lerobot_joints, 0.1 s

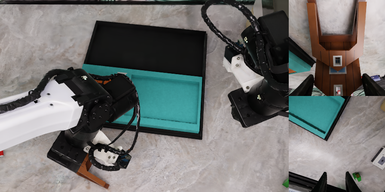R joints 22 78 72 -70 0 0, 253 -199 191, 23 9 -97, 39 -92 1, 30. L joints -45 100 69 -70 -17 65, 216 153 90, 9 33 -94, -92 38 5, 79. Camera -24 -11 731, 50 1 -87, 1 -100 -1
{"right_j1.pos": 21.8, "right_j2.pos": 78.2, "right_j3.pos": 72.2, "right_j4.pos": -70.0, "right_j5.pos": 0.0, "right_j6.pos": -0.3, "right_grip.pos": 32, "left_j1.pos": -45.3, "left_j2.pos": 99.7, "left_j3.pos": 68.5, "left_j4.pos": -70.3, "left_j5.pos": -16.9, "left_j6.pos": 65.3, "left_grip.pos": 85}

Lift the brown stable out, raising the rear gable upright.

{"right_j1.pos": 21.8, "right_j2.pos": 78.2, "right_j3.pos": 72.2, "right_j4.pos": -70.0, "right_j5.pos": 0.0, "right_j6.pos": -0.3, "right_grip.pos": 33, "left_j1.pos": -52.3, "left_j2.pos": 106.8, "left_j3.pos": 72.2, "left_j4.pos": -75.6, "left_j5.pos": -31.0, "left_j6.pos": 55.9, "left_grip.pos": 40}
